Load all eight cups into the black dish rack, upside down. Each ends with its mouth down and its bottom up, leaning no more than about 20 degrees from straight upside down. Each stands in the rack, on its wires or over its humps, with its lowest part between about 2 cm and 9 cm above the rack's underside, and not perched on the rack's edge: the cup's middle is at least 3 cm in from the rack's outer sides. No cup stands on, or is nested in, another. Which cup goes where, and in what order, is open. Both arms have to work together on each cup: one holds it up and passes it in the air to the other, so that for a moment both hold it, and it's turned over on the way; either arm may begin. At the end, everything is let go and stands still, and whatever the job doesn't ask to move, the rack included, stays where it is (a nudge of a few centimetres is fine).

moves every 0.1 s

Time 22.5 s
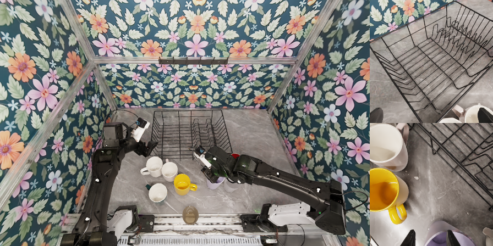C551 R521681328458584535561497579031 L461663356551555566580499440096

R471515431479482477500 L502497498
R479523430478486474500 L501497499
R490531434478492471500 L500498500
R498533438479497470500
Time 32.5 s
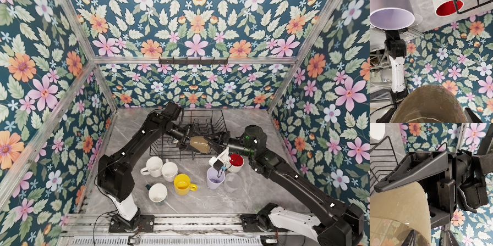C551 R521644346410521538476403498030 L522656348587544477534482593068

R498500496 L502496499
R509496492501497500500 L502496499
R520492487503497500500 L502497499
R531494483499498500500 L489500503499501498490
R537501482493500499500 L475503508498501498490
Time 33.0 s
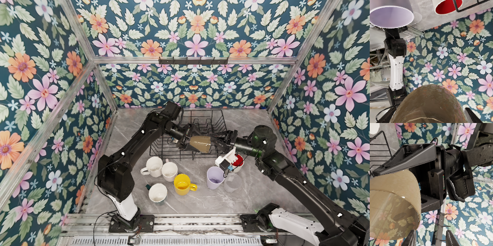C551 R529639344410517541479402494030 L520655348587543477533481592068

R528520489480504498500 L475509521509502500490
R519535497469507498500 L482517529520504503490
R516546503459512499500 L492527536531509508490
R519548506454517500500 L493534543537510512490
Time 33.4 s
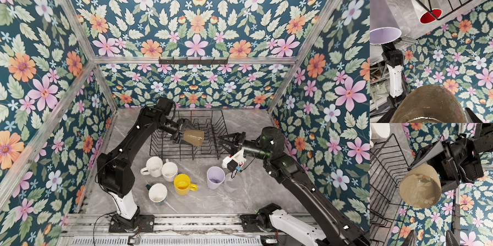C551 R536644343414526543480404518030 L514655356587547485536462585068

R524546509453523501500 L492536549542512515490
R525545509452526502500 L489537553544513518490
R526545508453528502500 L489537556545515520490
R527545508453529502500 L489538557545516522490
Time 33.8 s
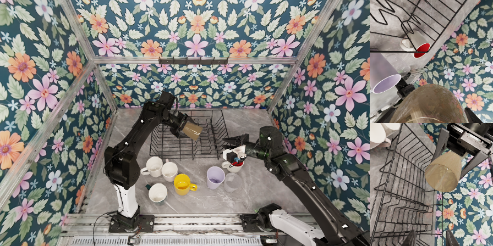C551 R543653347424543549492420559030 L513661369579562498551436558068

R528545507454531502500 L489539557543517523490
R529545505454532501500 L488539558543517525490
R529545503455533501500 L488538560542518527490
R530545502456534500500 L487537561542519528490
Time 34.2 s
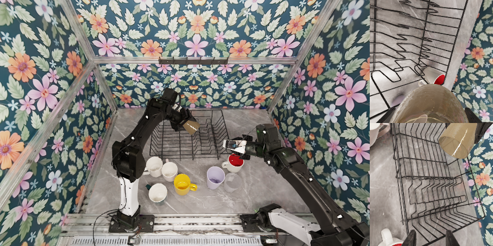C551 R551663352439562549517449584030 L511669384566573515571432520068

R531545500458535499500 L488536562541520530490
R531544498459536498500 L488536561539521532490
R531543497460537497500 L489536562538521534490
R532542496461538496500 L488537562537521536490
